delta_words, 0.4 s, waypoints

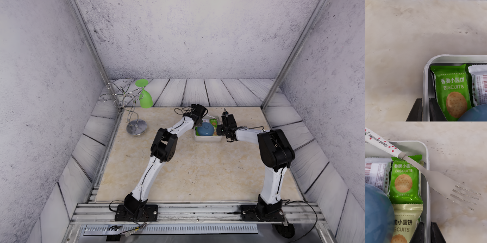R 265 821 635, -3 73 68, 100 5 -1, 7. L 81 824 699, 5 78 62, 100 -6 0, 6. Camera 882, 0 76 65, 100 0 0

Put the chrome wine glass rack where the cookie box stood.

R right 1 up 7 away 2 tipaway 0 open 14 L left 5 near 6 tipnear 1 open 13
